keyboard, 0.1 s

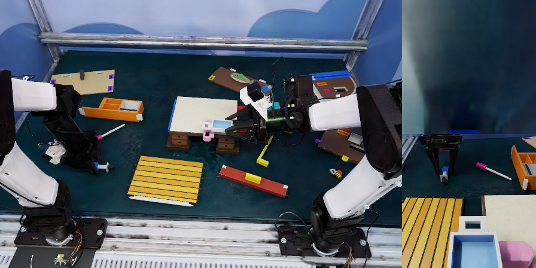R 77 551 534, -97 25 8, 9 2 100, 34. L -291 669 494, 27 96 -3, 10 1 99, 36. Camera 686, 0 74 68, 100 0 0

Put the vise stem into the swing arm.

R> x34
